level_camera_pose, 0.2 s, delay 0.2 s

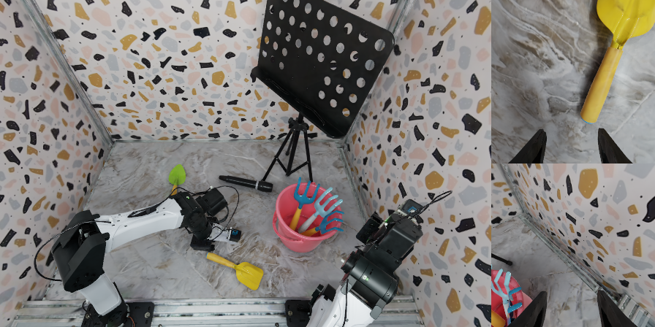R 372 581 280, 61 48 64, 72 0 -69, 50. L -101 805 330, 20 98 -1, -14 2 -99, 50. Camera 881, 1 76 64, 100 -1 0
R593645320561548564572500431050 L475701332520598499486502401050

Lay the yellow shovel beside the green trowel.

R593645320561547564572500431050 L479701326521597491468499405050
